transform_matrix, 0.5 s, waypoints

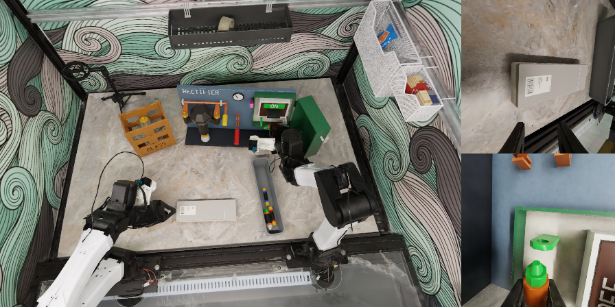R 442 -213 116, 93 16 -34, 34 2 94, 20. L 156 167 96, 23 -60 -76, 2 -78 62, 35. Camera -103 -26 992, 46 -2 -89, -7 -100 -1
right matrix: -0.155 0.344 0.926 0.442 0.987 0.022 0.157 -0.213 0.033 0.939 -0.343 0.116; gripper: 0.020
left matrix: 0.972 0.023 0.232 0.156 0.162 -0.782 -0.602 0.167 0.167 0.623 -0.764 0.096; gripper: 0.035

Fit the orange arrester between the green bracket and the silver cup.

right matrix: 0.188 0.341 0.921 0.452 0.982 -0.076 -0.172 -0.238 0.011 0.937 -0.349 0.114; gripper: 0.000
left matrix: 0.974 0.024 0.227 0.156 0.160 -0.781 -0.603 0.167 0.163 0.624 -0.765 0.096; gripper: 0.034
